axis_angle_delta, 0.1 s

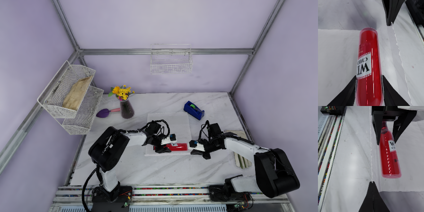R 196 -137 63, -2 69 -73, 100 1 -1, 1. L 245 -2 37, -3 -71 -70, -100 1 3, 49. Camera -128 65 882, 64 -1 -77, -1 -100 0

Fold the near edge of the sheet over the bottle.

right position: 1.1 0.2 0.8; rotation: 0.99 0.10 0.11 1.4; gripper: 0.0
left position: 0.4 0.2 -0.3; rotation: 0.52 -0.75 0.41 1.8; gripper: 6.4
